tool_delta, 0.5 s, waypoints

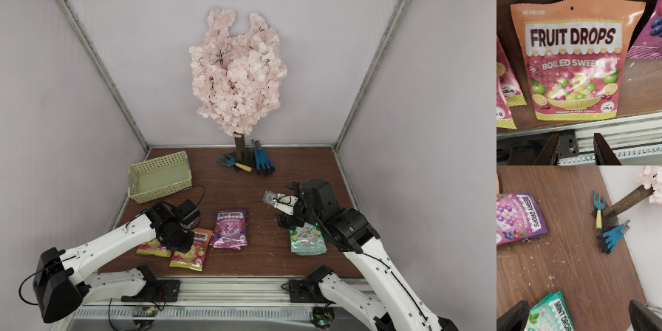R 104 580 334, -40 66 64, 35 -53 77, 92. L -255 772 253, 0 100 -1, 98 0 -18, 31. Camera 871, -1 76 65, 100 2 0

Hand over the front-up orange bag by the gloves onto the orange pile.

R500500500500500500501 L500501540500500500499
